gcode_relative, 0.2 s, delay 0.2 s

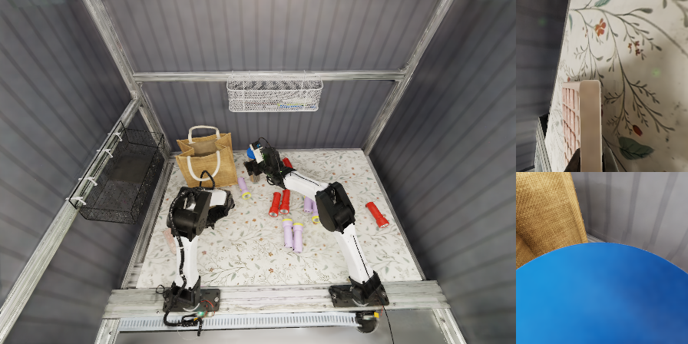R 563 71 144, 76 51 -41, 55 -83 0, 90. L 283 356 31, -10 84 -54, 32 -48 -82, 13. Camera -120 57 903, 62 -1 -78, -2 -100 -1

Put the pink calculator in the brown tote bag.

T1 G91 G1 X-6.0 Y-3.8 Z4.5 A-0.9 B1.3 C0.0 S91.0
T2 G91 G1 X-6.3 Y-8.8 Z33.7 A-1.7 B-3.0 C0.0 S0.0
